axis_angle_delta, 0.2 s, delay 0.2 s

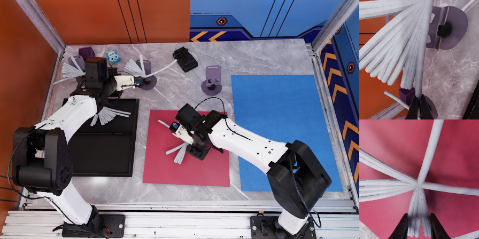R 256 -41 49, 4 8 -100, 86 -50 0, 30. L 517 260 115, 75 -8 -65, -66 -4 -75, 4. Camera 18 4 863, 40 3 -92, 1 -100 -2

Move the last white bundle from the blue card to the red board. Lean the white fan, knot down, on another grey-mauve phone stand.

right position: 0.0 0.0 0.0; rotation: -0.38 -0.92 0.11 0.1; gripper: 0.0
left position: 1.6 0.3 2.3; rotation: -0.15 -0.98 -0.17 5.3; gripper: 0.0
